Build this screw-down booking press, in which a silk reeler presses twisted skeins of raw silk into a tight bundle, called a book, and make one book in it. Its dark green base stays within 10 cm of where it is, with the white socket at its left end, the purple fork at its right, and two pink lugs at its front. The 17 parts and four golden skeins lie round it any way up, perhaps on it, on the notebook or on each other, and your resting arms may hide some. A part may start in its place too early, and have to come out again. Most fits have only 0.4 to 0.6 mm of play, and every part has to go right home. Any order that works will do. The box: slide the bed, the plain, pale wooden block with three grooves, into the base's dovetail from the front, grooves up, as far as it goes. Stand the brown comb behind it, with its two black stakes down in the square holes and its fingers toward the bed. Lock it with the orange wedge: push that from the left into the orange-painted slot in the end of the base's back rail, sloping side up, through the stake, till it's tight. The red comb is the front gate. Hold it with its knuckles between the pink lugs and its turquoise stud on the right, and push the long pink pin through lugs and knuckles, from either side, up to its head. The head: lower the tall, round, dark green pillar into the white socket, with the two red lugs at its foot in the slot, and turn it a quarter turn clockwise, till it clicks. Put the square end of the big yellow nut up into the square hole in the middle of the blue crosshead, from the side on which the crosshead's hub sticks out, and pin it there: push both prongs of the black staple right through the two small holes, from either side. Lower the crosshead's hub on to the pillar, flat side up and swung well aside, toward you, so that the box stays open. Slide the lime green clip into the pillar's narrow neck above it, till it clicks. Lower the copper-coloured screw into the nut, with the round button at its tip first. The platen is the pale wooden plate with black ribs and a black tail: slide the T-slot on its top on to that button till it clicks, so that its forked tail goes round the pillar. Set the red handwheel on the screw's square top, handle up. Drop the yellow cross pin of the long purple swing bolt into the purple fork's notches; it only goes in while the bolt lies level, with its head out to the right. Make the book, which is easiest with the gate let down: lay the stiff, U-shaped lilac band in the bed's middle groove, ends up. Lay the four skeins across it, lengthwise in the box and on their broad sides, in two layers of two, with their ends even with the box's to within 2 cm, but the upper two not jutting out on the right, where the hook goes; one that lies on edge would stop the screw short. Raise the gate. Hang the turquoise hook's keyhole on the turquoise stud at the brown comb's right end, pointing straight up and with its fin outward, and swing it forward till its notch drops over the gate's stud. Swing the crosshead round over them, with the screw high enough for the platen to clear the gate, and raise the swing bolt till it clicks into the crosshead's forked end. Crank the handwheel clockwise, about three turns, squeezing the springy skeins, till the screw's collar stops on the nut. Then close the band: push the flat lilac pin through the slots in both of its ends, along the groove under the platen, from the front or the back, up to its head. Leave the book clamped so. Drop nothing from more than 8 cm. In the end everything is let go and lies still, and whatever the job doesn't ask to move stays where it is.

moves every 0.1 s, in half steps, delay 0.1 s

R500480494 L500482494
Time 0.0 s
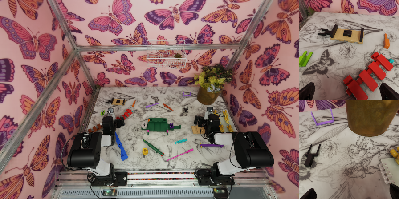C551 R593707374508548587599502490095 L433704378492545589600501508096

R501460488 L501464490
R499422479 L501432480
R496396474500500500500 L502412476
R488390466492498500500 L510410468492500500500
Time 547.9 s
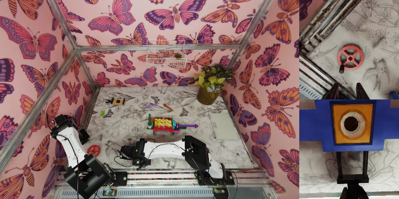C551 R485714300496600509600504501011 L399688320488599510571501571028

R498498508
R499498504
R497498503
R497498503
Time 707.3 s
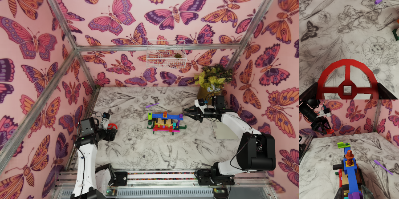C551 R552667357402516514514499599023 L437687344521576562595499470082

L532440545513500505490
L531446541514496503490
L542448538512498503490
L561442543512502503490
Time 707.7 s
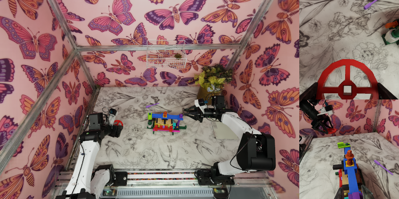C551 R552667357402516514514499599023 L447683348524576560593500464082

L541446540514498502490
L538448539514494502490
L546450537514494502490
L568444540512500501490
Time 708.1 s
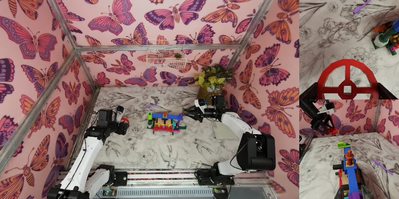C551 R552667357402516514514499599023 L457680350526577559591500459082

L546448537515498500490
L544446538515494498490
L550446538515494498490
L574442540515500498490
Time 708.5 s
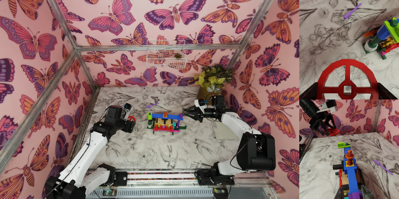C551 R552667357402516514514499599023 L467677352528577557590501455082

L553448536515498498490
L548448537516496496490
L556446539514496495490
L576440542514500495490
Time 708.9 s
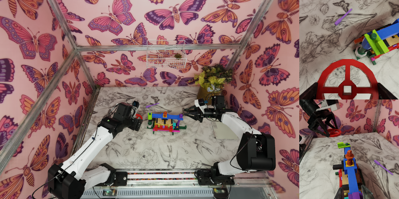C551 R552667357402516514514499599023 L477674354530577556588501452082

L557448535514500495490
L554450532513498497490
L558452533513498497490
L577446536513500497490
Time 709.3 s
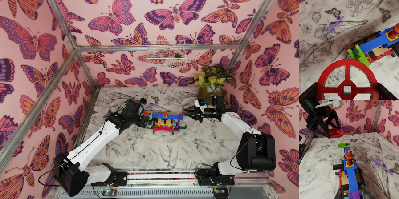C551 R552667357402516514514499599023 L488671356532577556586502448082

L557454529511500497490
L554456530509498496490
L558454531509500496490
L576450534509502496490
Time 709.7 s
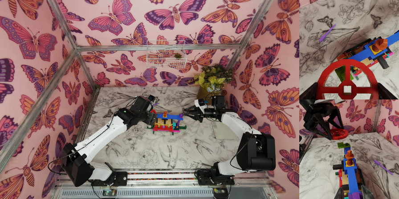C551 R552667357402516514514499599023 L499667359534576555584502445082

L558460525509502496490
L556462525509500498490
L557460527509500498490
L573454531509502498490
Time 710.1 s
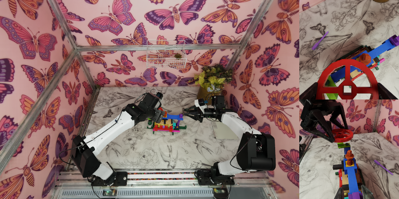C551 R552667357402516514514499599023 L509664361537576554581502442083

L556462525507500498490
L542476521507498498490
L534488521506498500490
L536492522507500498490
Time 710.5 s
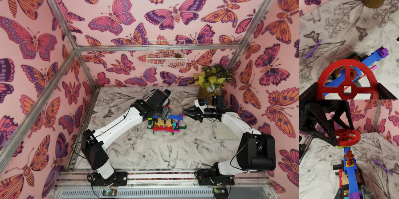C551 R552667357402516514514499599023 L519662362539576553579502439082

L535490524509500498490
L522490520509498496490
L515486520510496494490
L511486521512496493490
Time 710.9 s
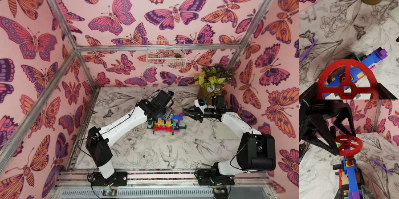C551 R552667357402516514514499599023 L523665363538577551578502438083

L509494521512496495490
L507500520510496494490
L506500518509496496490
L508492518510496494490
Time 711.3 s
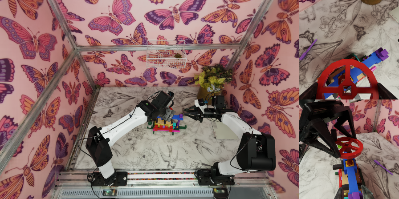C551 R552667357402516514514499599023 L523667363538577551578502438082

L508486518512496495490
L506482518512496495490
L506482518510496494490
L504480517510496494490
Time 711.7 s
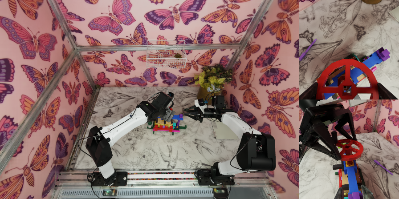C551 R552667357402516514514499599023 L523668363538577551579502438082

L504480517510496494490
L504482516509496496490
L501486511507498498490
L500490506
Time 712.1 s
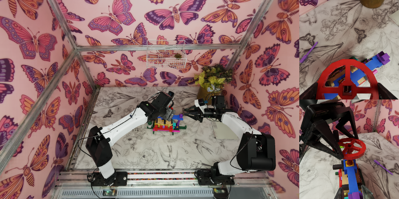C551 R552667357402516514514499599023 L524667365539575554579503439083

L499492504
L500494502
L500496500
L500496500
L500496500
L500496500
L500496500
L500496500
L500496500
L500496498
L500496498
L500496500
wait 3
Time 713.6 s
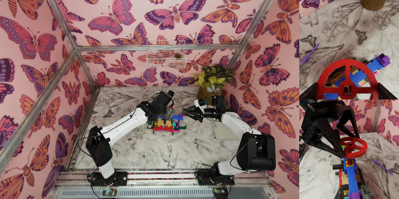C551 R552667357402516514514499599023 L524666365539574555580503439082

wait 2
L497502497498504500490
L491506494498510501490
L493512494498510501490
L493516494498508500490
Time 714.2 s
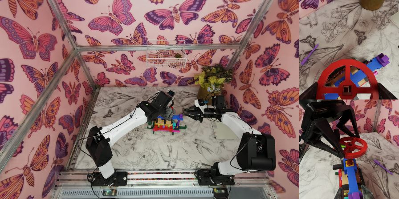C551 R552667357402516514514499599023 L524666365540574555578504438083

L496520493
L498520493
L499514496
L499512498
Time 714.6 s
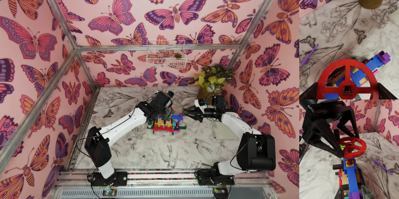C551 R552667357402516514514499599023 L523666365541574554577504436082

L497512497
L497510497
L499504498
hold
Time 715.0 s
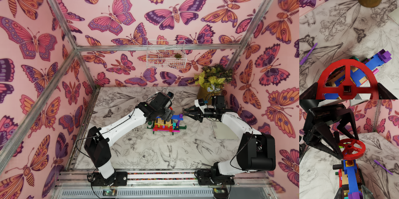C551 R552667357402516514514499599023 L523668365541574553577503436082

hold
L500504500
L498510500
L498514501
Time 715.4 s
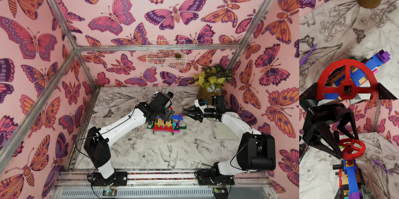C551 R552667357402516514514499599023 L523668364542574553577503436082

L500514502498498501490
L500514502
L501516502
L500516502
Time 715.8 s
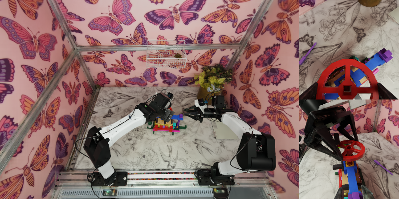C551 R552667357402516514514499599023 L523669364541574553577503436082

L500518502
L500520502
L500516502
L500510502
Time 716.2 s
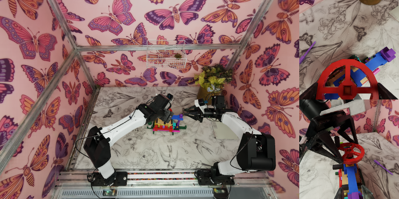C551 R552667357402516514514499599023 L523672364541574553577503436082

L501504502
L502504500
L502504500
L500504500
L500504500
L502504500
L502504500
L502504500
L502504500
L502504500
L502504500
L502504500
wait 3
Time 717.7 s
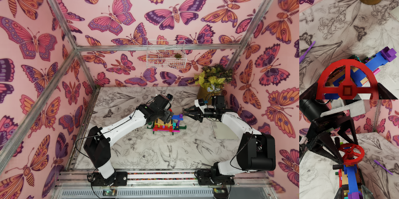C551 R552667357402516514514499599023 L523672364541574553577503436082

hold
hold
hold
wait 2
L500500500500500500514
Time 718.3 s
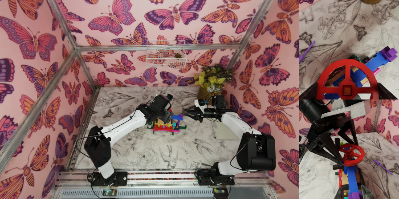C551 R552667357402516514514499599023 L523673365541575552577503436082

L500500500500500500513
L500500500500500500512
hold
hold
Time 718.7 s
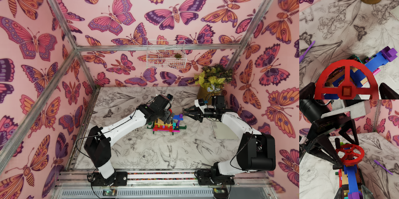C551 R552667357402516514514499599023 L523673365541575552577503436094

hold
L492488492
L486476482
L476460471
L465442460
L459424452
L458418448
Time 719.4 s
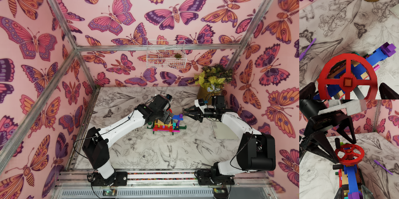C551 R552667357402516514514499599023 L520670362540575552577503436094

L458422446
L456432447
L457444452
L460450457
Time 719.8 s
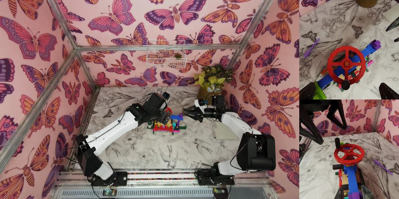C551 R552667357402516514514499599023 L516659356543574552577501436094

L467466469
L474478479
L479488486
L482490489
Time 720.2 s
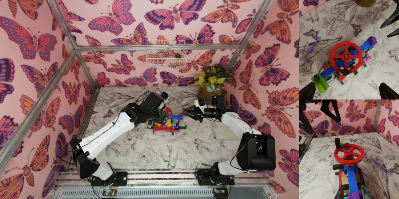C551 R552667357402516514514499599023 L514655352542575551576501436094

L485486492
L487486493
L493488496
L496494499
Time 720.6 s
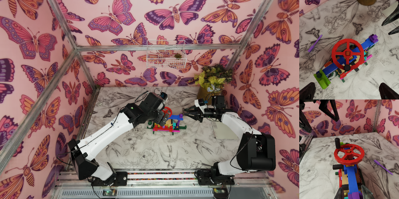C551 R552667357402516514514499599023 L512654351541575552577502436094

hold
hold
hold
R502502490500506500500 L495506497503504495460
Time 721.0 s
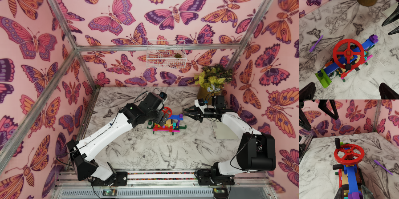C551 R552667357402516514514499599023 L512654351541575553577503436094

R505506481500514502500 L490512491509508490460
R511508466500526500500 L487528493512514485461
R513502464502532500500 L496534499515520481483
R512494485504528501500 L508526510515518483491
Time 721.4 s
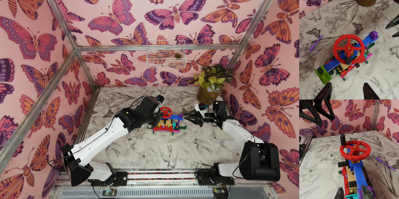C551 R552670351403516519520500598023 L508656349544572554576502435044

R516492496504528501500 L524518519512514486500
R516498502500528500500 L534510521509512490500
R516504494498528500500 L531512523506510493500
R514500495500524500500 L528524520502508499500
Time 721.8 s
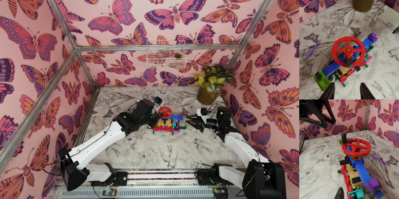C551 R553670346406516531531499595023 L509658350551566556573501432039

R512498501500520500500 L521532516500506500500
R512502503500518500500 L515530512
R512504501500518500500 L511526507
R511504499500518500500 L511524507498506501500
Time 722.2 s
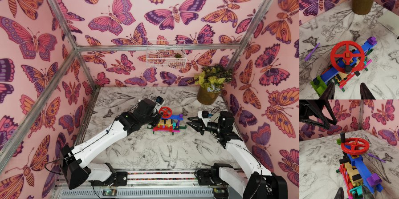C551 R554670343409515538539499592023 L511659352552564556573501432039

R511502499500518500500 L509524506497506503500
R509500504500514500500 L509526504497506503500
R506502508500510500500 L507524506497506503500
R506502510500506500500 L505520503
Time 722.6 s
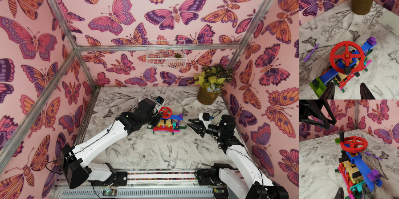C551 R555670341411515544544498590023 L512659352552565556572501431039

R506502510 L503514503
R504502509 L502506500
R504502509 L502502500
R504502509
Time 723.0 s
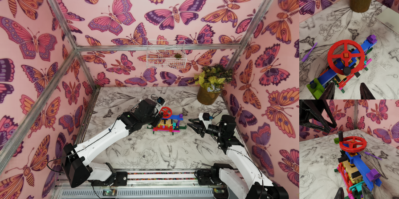C551 R555670342412515544545499589023 L512662353553566554571501430039

R502502507
R501500502
hold
hold
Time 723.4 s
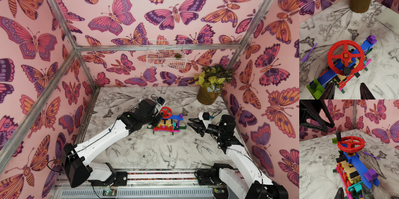C551 R555671343412515545546498589023 L513661353553565554571501429039

hold
L504510507
L511520515
L509518515
L511516515
L513508514
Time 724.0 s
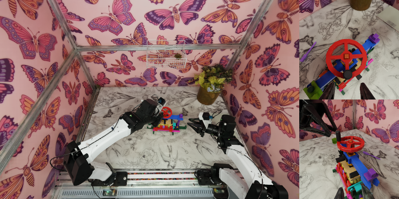C551 R555671343412515546546499589023 L514665354552567553571501430039

L515506514
L512506511
L510504509
L510504509
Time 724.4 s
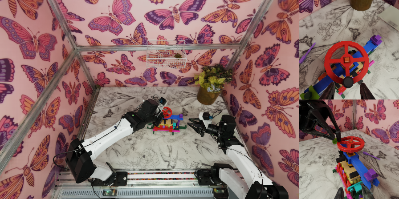C551 R555670343412515546546498589023 L515667356552567554571501430039

L512506511
L514508512
L510506509
L507500506
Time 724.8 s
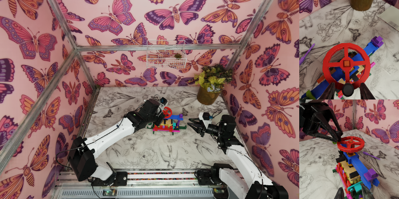C551 R555670343412515546546498589023 L517669357552566554571501430039

L503496503
L504494501
L502496500
L502496500
